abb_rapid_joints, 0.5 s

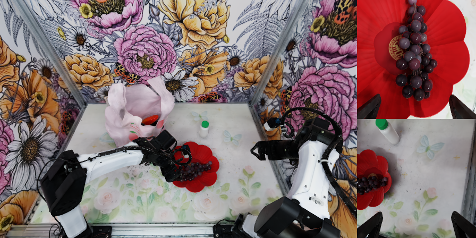R joints -39 79 79 -77 -28 -42, 258 -403 223, 47 24 -85, 17 -97 -18, 94. L joints -48 107 76 -35 22 15, 240 -58 80, -3 -52 -85, -92 -32 23, 94. Camera -63 -60 797, 64 -1 -76, -1 -100 0
T_ROB_R: MoveAbsJ [-38.6,78.5,79.0,-77.1,-27.9,-41.9], vmax, fine, tool0;
T_ROB_R: g_MoveTo 94.2;
T_ROB_L: MoveAbsJ [-48.4,106.9,75.5,-34.6,21.9,14.5], vmax, fine, tool0;
T_ROB_L: g_MoveTo 93.7;

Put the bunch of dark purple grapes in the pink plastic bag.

T_ROB_L: MoveAbsJ [-48.8,105.3,76.2,-30.9,23.5,16.6], vmax, fine, tool0;
T_ROB_L: g_MoveTo 94.2;
